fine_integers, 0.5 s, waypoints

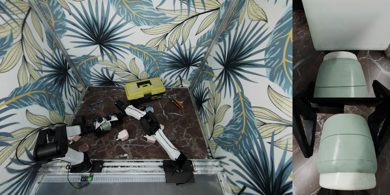R 296 195 22, -41 67 -61, 85 53 2, 37. L 269 237 41, 40 -72 -57, -86 -51 4, 92. Camera -99 -65 896, 62 -2 -79, -1 -100 2
29630,19517,2202,-11019,-20105,-5585,3671,26865,23695,4147,21165,-11731,10800,9218

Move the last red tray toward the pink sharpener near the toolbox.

31935,13712,9985,-12886,-19267,-6211,7942,27733,23303,7377,20570,-11883,11535,9256
